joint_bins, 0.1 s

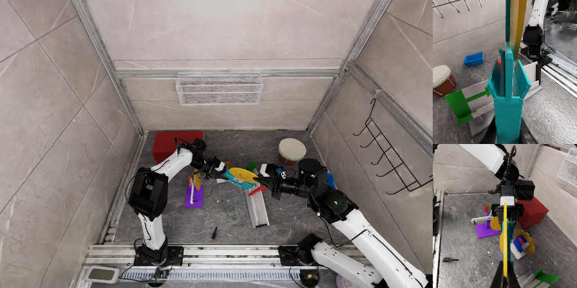R joints 32 49 54 -28 -29 -25, 203 -86 318, 42 83 -35, 91 -38 20, 3. L joints -22 108 82 -56 73 95, 278 18 203, -33 -90 -28, -90 39 -21, 17. Camera -116 60 901, 64 0 -77, 0 -100 0

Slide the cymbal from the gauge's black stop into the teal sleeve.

128 129 127 130 128 128 0 128 129 128 127 128 130 0
